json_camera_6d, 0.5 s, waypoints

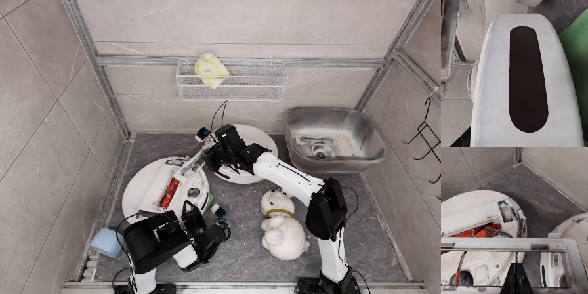R -59 38 887, -64 6 77, 60 -58 54, 3. L -118 234 894, -40 -63 67, 15 68 72, 73. Camera 926, 1 -65 -76
{"right": {"position": [-0.059, 0.038, 0.887], "rotation": [-0.481, -0.809, -0.337, 0.603, -0.585, 0.543], "gripper": 0.003}, "left": {"position": [-0.118, 0.234, 0.894], "rotation": [0.905, -0.387, 0.176, 0.150, 0.678, 0.720], "gripper": 0.073}}

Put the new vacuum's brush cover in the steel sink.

{"right": {"position": [0.028, 0.012, 0.908], "rotation": [-0.370, -0.898, -0.237, 0.801, -0.437, 0.409], "gripper": 0.000}, "left": {"position": [-0.118, 0.234, 0.894], "rotation": [0.907, -0.383, 0.176, 0.148, 0.680, 0.718], "gripper": 0.094}}
